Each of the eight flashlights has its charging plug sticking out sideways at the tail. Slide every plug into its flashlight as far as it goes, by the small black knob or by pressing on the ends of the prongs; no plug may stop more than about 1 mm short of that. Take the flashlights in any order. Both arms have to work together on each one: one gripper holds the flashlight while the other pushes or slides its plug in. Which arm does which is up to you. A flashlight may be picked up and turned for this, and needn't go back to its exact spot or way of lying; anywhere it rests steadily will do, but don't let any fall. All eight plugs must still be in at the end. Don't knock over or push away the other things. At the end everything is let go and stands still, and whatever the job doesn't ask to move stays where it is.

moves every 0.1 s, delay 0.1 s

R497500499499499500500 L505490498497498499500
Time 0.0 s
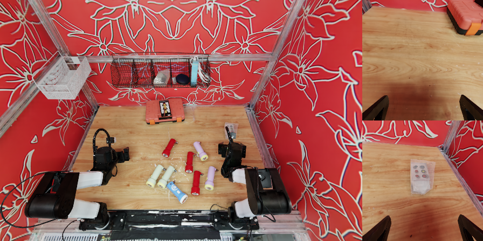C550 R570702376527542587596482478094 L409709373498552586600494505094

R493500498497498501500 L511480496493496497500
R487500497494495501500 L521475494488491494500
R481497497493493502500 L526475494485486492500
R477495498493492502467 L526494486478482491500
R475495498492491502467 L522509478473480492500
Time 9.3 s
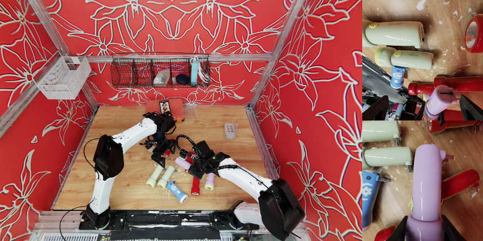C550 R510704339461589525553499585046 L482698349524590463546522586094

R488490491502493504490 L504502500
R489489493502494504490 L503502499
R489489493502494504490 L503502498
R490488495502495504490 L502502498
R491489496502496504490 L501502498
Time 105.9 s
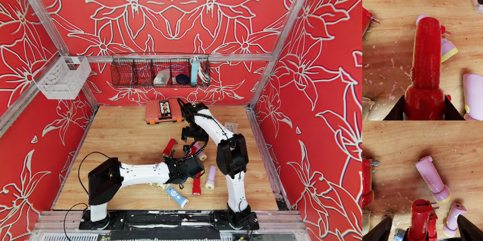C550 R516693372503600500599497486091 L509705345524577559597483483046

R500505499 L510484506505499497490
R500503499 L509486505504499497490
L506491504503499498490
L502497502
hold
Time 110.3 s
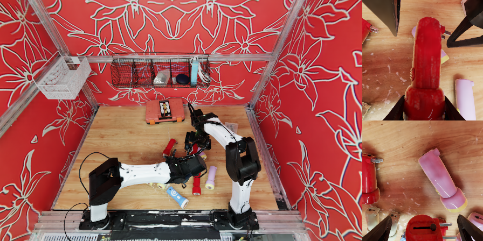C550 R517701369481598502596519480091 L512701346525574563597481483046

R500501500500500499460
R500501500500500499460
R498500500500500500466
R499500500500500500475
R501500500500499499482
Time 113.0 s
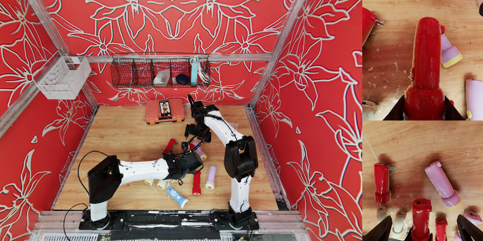C550 R517692375481598505596520480091 L507705348523579557597482486046

R490506505498503500500 L502536495496502498490
R488505507498503500500 L504533496497502498490
R487506507498504500500 L504530497497502499490
R486506509498504500500 L504519496497502498490
R485507509498504500500 L504512497498502498490
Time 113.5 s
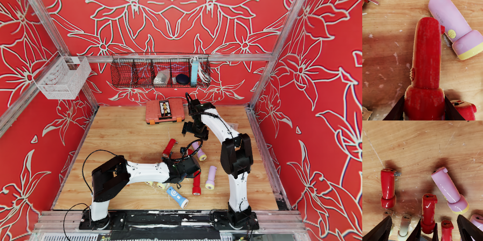C550 R513692379481598506595520477091 L506716346523581554597482486046

R484507509498504500500 L502509496498502499514
R485507509498504500500 L501509496497502500513
R485507509498504500500 L500497495497502501510
R486507509498504500500 L499486494497502502500
R487508508498504500500 L495472497497502503500
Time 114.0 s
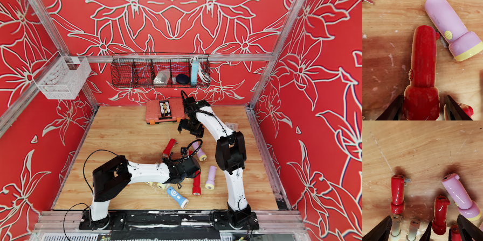C550 R507692384480598507594522475091 L507717346525580554597480486057

R488508507498504500500 L495456501498502502500
R490508505498504499500 L495452502499503500500
R490508505498504499500 L483462510499505503500
R490508505498503499500 L471479517499507506500
R490508505498503499500 L462491522500509509500
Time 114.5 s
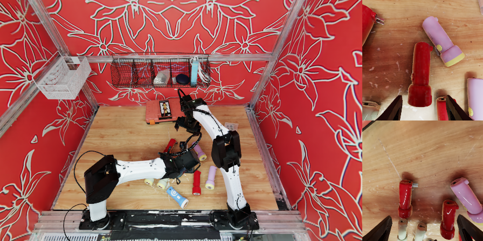C550 R503692388479597509593523472091 L505704349525580555597480485057

R491509505498503499500 L459498522500511510500
R491509505497503499500 L461500520500513510500
R491509505497503499500 L467498521501514508500
R493509503498503499500 L478497515501512506500
R494510500497503498500 L482496513502512505500
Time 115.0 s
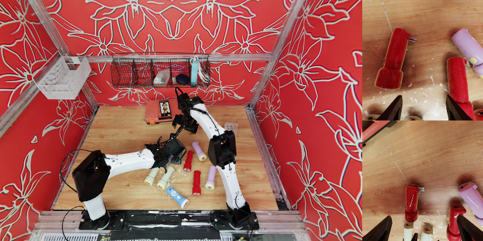C550 R500692392478597510593524471091 L488705361518582554597492479057

R494509500497503498500 L485496511502511504500
R494509502498502499500 L485496510501511503500
R495510501498502499500 L485495510501509502500
R496510500497502498500 L488494508501508501500
R496510501498502498500 L492494505501508501500
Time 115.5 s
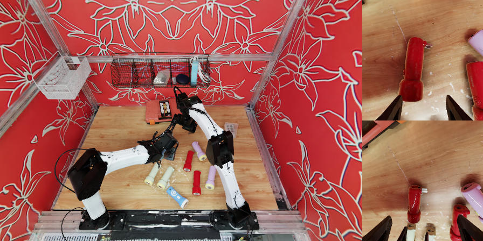C550 R499692393478597510592524469091 L480706367517582554596498472057

R496510501498502499500 L496494502501507500500
R497511498497502498500 L497494502501506500500
R497510499498502499500 L496495502500506500500
R497510500 L495494502500505500500
R496510500 L494495503500505500500
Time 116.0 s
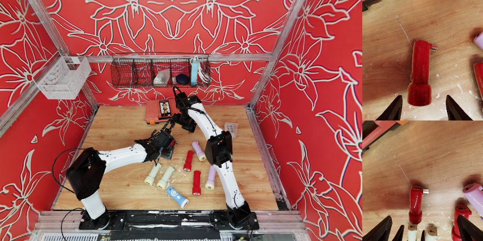C550 R498692394479597510592524468091 L478706369518582554595501468057

R496510500 L496494502500505499500
R496510500 L498495499500504499500
R497510500 L501494498500504498500
R497509500 L502494497500504498500
R497508500 L502494497500503498500
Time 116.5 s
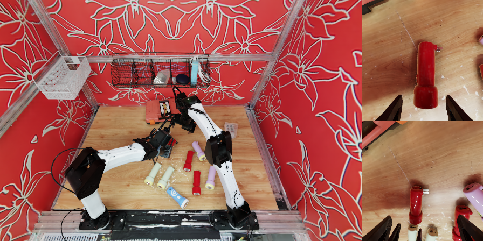C550 R498693394479597509592523468091 L476706371517582554594502466057

R498505501 L502494497500503498500
R499502501 L501495498
R500499502 L501497498
R500498502
R500498501
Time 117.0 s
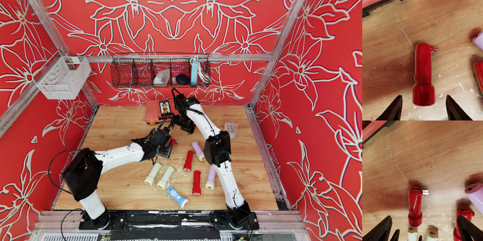C550 R497695393480598508592522467091 L476704370520582554593501464057

hold
hold
hold
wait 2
L499511501
L499521502500498500500
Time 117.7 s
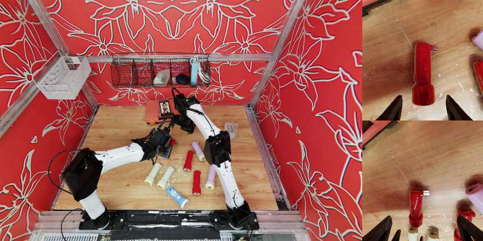C550 R497695394479597509592522467091 L476704370521582554593500463057

L500534502
L501544503
L501542504
L501532504
L503520506
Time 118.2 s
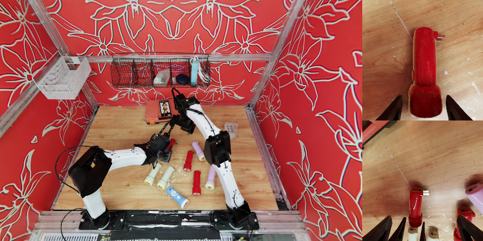C550 R497695394480598509592522467091 L475716369520583553593501463057

L504511506
R500498500 L502511504
L500512502
R500498501 L499512501
L498512500498499502471
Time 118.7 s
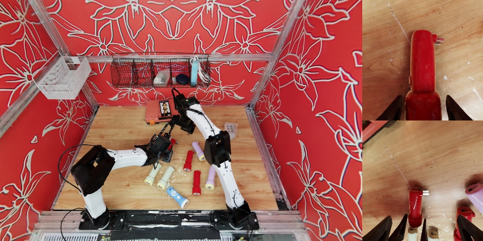C550 R497695393480598508592522467091 L477717370522581555593500463057

L498511499498499502471
R500498500 L499505500499499501484
R500498500 L498505500499499501484
L498505500499499501484
L498493499
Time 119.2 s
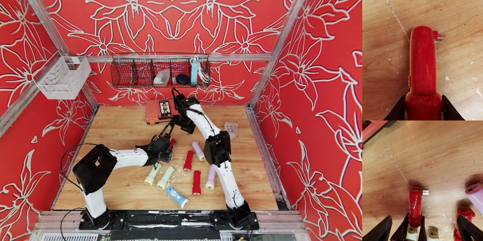C550 R497695393480598508592522467091 L477719371521581555593500464045

L498481499
R497498499 L498466497500500501490
R495498498 L498455496
R494498497 L499447496503500499490
R493498497 L503449501506500497490
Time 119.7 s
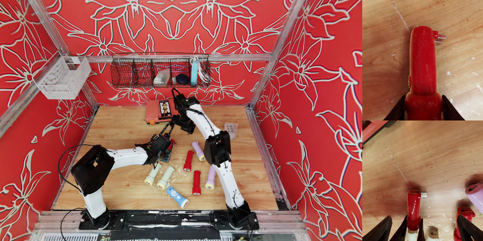C550 R497695393480598508592522467091 L475716369518584551593502464045

R488498494 L505457501509500495490
R485498493 L505467498510500495490
R483498492 L505472495510501495490
R484498493 L506473494510501494490
R487498495 L507472498510501494490
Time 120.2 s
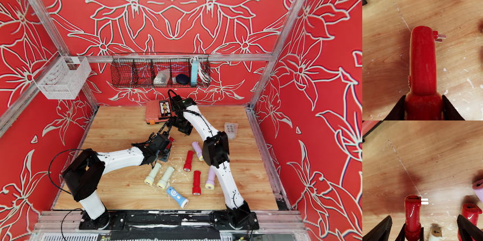C550 R493695391480598508592522467091 L474710367518582554593503465045

R489498497 L508470501511500493490
R490498498 L508471501511500493490
R492498499 L508472502510500493490
R491498499 L508474502509501493490
R491499499 L508474502509501493490
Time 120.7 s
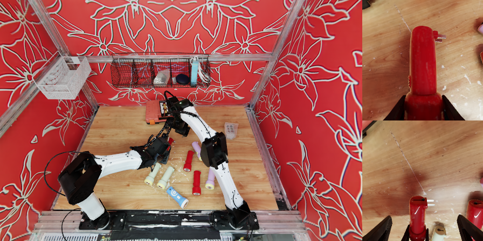C550 R489695389480598508592522467091 L474709365519579558593504464045

R492499500 L508475502509501493490
R494499500 L508475502508501494490
R496500501 L508474504508501494490
R497501501 L508474504507501494490
R497501501 L508474503507501494490
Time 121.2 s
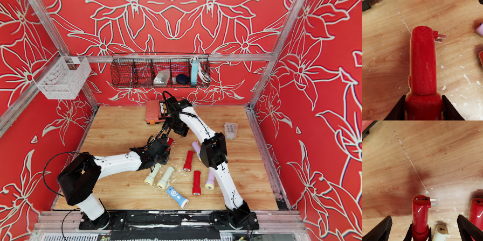C550 R488695388479598508592522467091 L474709365520578559593503464045

R497501501 L508475503507501494490
R497501501 L507478503506500495490
R498502501 L504486503504500497490
R499503501 L501496501
R500503501
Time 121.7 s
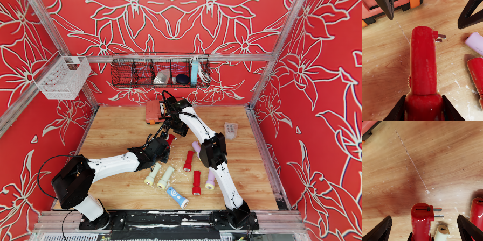C550 R487694389479597509592523467091 L476702366524573564593501464045

R500503501
R500504500
R501506499
R501506499
R501507499
R498513496498500497500
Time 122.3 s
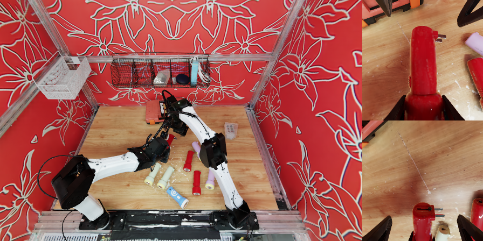C550 R487693389479597510592523467091 L476702366524573564593501464045

R496517493498499496500
R494520491498499496500
R495516493498499497500
R496512497
R497509500500501499500
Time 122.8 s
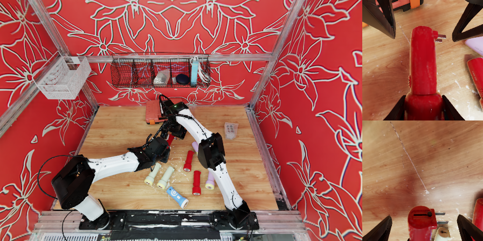C550 R485699386483598507593519468091 L476702366524573564593501464045

R498510499
R498512497499500498500
R497513496
R497511498
R497511499
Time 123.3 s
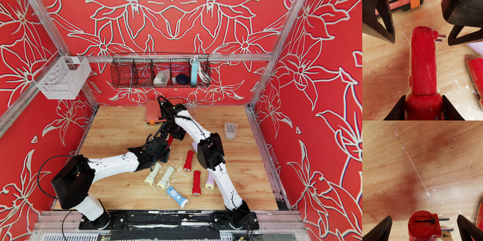C550 R484701386483598508593518468091 L476702366524573564593501464045

R499509500
R500507500
R500505499
R501504499
R501504499
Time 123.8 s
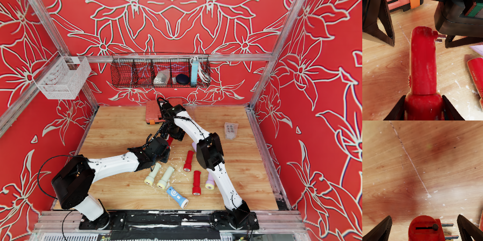C550 R483703386484598508593518468091 L476702366524573564593501464045

R500504499
R501504498
R501503498
R501502499
R499499500
hold
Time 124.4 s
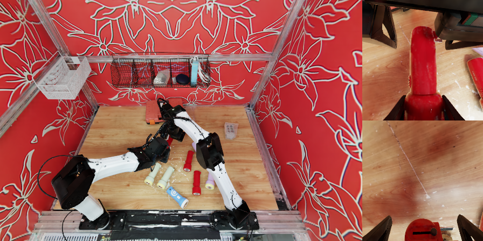C550 R483704386484599507593517468091 L476702366524573564593501464045

hold
hold
hold
hold
R500498501
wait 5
R501500499500500499460
R501501499500500499460
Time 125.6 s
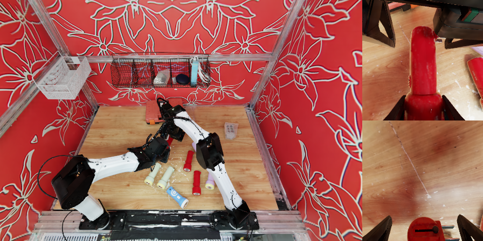C550 R483704386484598507593517468082 L476702366524573564593501464045

R501500499500500499460
R498499499500500501466 L502500499
R499499499499500501475
R500500499499500501482
R500499499499500501482
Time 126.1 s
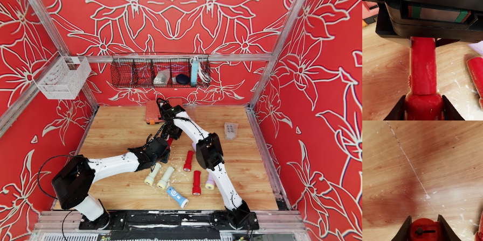C550 R483704386485599508593516467037 L476702365524573564593501464045

R500500500499500501482
hold
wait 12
R499499499500499500528
R499499499500499500528
R500499500501500500521
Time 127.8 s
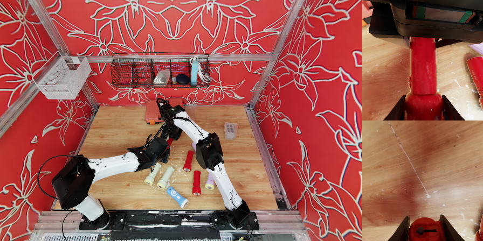C550 R482704386484598506593517467053 L476702365524573563593501464045

R503501502
R504502503502500497500
R504501503502500498500
R507491506503501500500
R509481509503501502500
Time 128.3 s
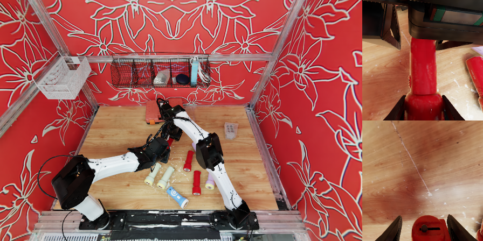C550 R482704385483598505593518467063 L476702365524573563593501463045

R519475514503501503500 L500500503499499500490
R531469519503501504500 L500500504498499501490
R532472518502501503500 L500501504
R531475514502500503528 L497515508492499504490
R526476511502499503528 L494530512486499507490
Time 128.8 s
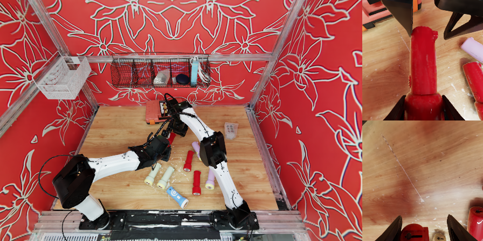C550 R491700392482598507592519465070 L478700367525572564593500463045

R517482504501498502515 L493545510486499507490
R509482500501498502500 L492553502488500506490
R502482499502498502500 L493550493491501504490
R499483499502499503500 L496539493495501502490
R498483499502499503500 L496531494497501501490
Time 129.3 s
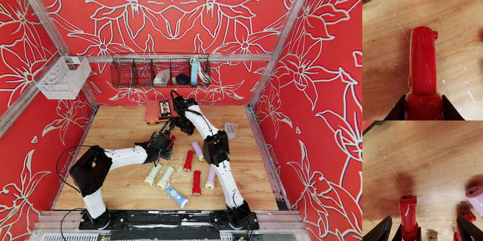C550 R497699394483598507592519466091 L477713372520581556594501465045

R498484499502499503500 L496521495
R499485500503500502500 L496515495
R500487500 L495512494498500501516
R500490500 L494513493497500502516
R500496500 L494513493496500502513
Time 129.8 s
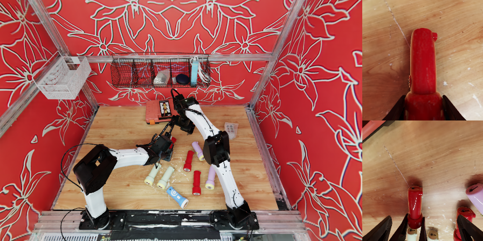C550 R496695393481598508592521467091 L478717372521580556594500465053

L494511493496500502500
R500505500 L495509495497500502500
R500505500 L496506496
R500505500 L498491498
R500505500 L498478498
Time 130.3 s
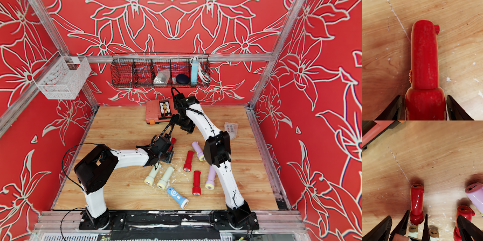C550 R496694394480598510592522468091 L477720371520581555594500465059

R500505500 L499477499
R500504500 L502466503
R500503500 L504459505503500497500
R499502501 L504458505503500497500
L504460505503500497500
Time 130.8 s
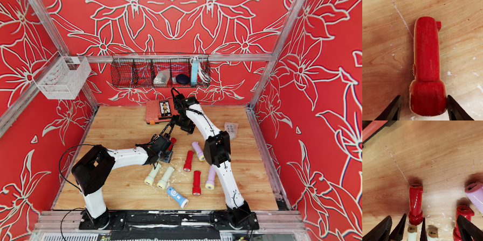C550 R497695393481598508592521467091 L475716369518584552594502465059

L503466504502500498500
L502470503
L502471502
L502472502503500498500
L503471503504500497532
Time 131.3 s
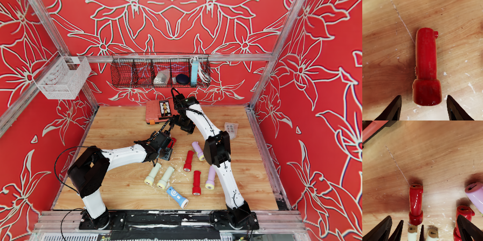C550 R497695393481598509592521467091 L475711369517584551594502465059

L504470504504500497532
L504470505504500497516
L505472505504500497500
R501502500 L504474504504500497500
R500503499 L504477504504500497500
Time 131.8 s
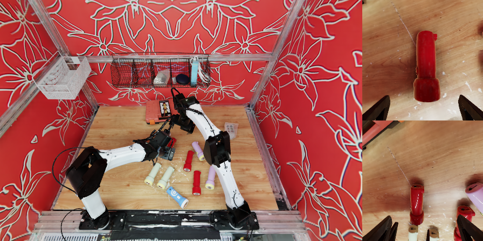C550 R496694394480598509592522467091 L475709369518584551594502465091

R500502499 L504477504504500497500
R500503499 L504476504504500497500
R501503499 L504477504504500497500
R501503499 L504479504504500497500
R501502499 L503487503503500498500
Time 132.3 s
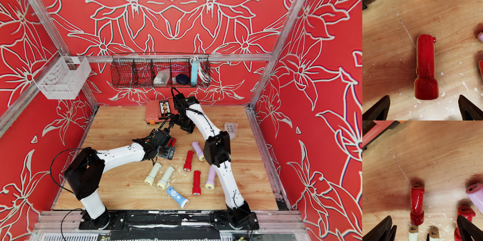C550 R496694394480597510592522467091 L476705370519583553594501465091

R501503498 L501496501
R501502498 L499502500
R501502499 L499503500
L499502500
L500502500
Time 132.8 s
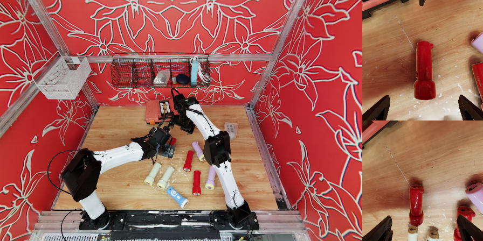C550 R496695393480598509592522467091 L476702371520582554594500465091

L499502500
L499502500
L500502500
L500502500
L500502500
L500502500
L500502500
L500502500
L500502500
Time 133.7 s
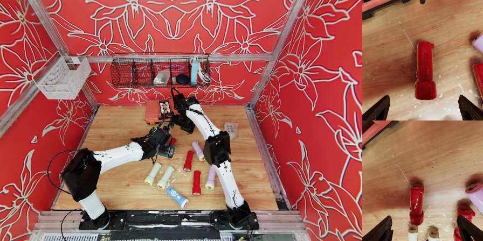C550 R496694393480598509592522467091 L476702371520582554594501465091

hold
hold
hold
hold
hold
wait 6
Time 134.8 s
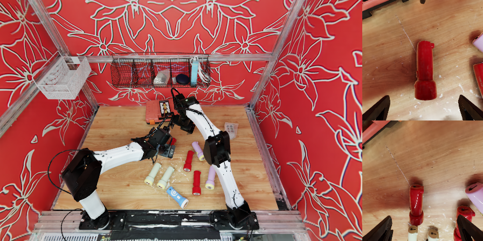C550 R496695393480598509592521467091 L476703371520582554594501465091

hold
hold
hold
hold
hold
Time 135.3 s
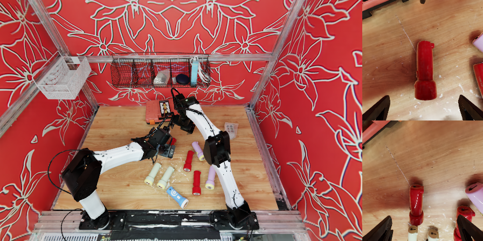C550 R496695393480598509592521467091 L476703371520582554594501465091

done
